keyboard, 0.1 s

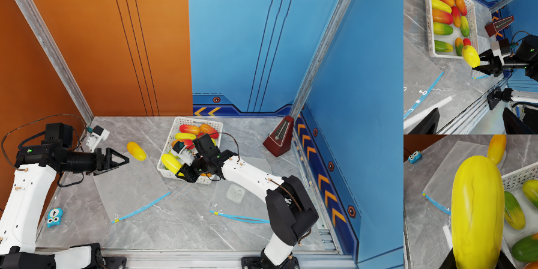R -76 733 437, -70 69 19, 45 22 87, 39. L -264 595 387, 73 58 35, 67 -71 -22, 78. Camera 890, 1 76 65, 100 -1 0

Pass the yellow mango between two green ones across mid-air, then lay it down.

R> a8 r4 s13 k2 j6 x11 L> d7 f2 s1 i1 x1
